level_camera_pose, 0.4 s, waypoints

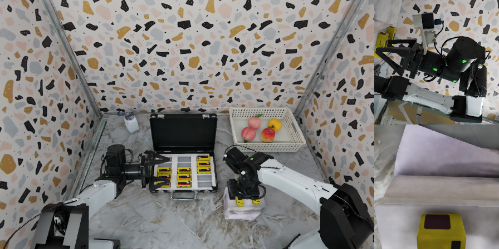R 203 786 334, -1 100 1, 100 1 5, 59. L -75 674 385, 99 7 9, 3 -93 35, 94. Camera 873, 0 74 67, 100 0 0
R551696334499600501600501505059 L481668346599507509503407535094

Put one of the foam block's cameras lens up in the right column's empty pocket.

R551698334500600500600500505015 L481669346599508510504407535094
